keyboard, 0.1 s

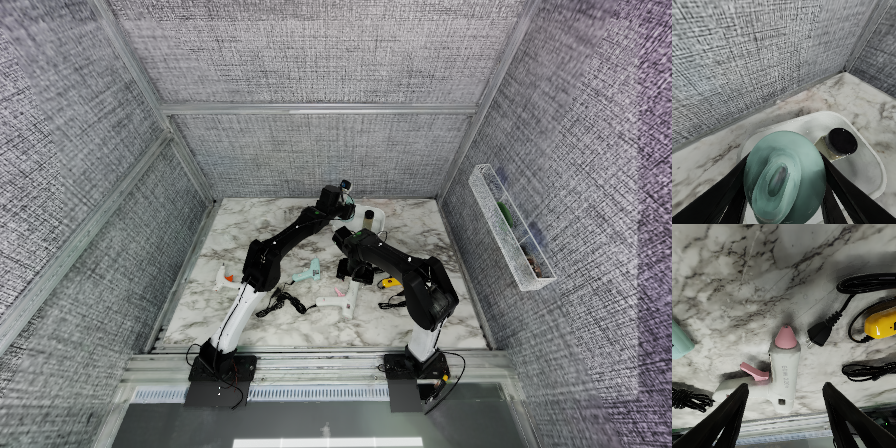R 68 806 390, 0 100 0, 97 0 -22, 73. L 49 736 707, 50 47 73, 83 1 -56, 61. Camera 887, 0 78 63, 100 0 0

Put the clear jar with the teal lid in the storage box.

R> f14 L> f14 x41
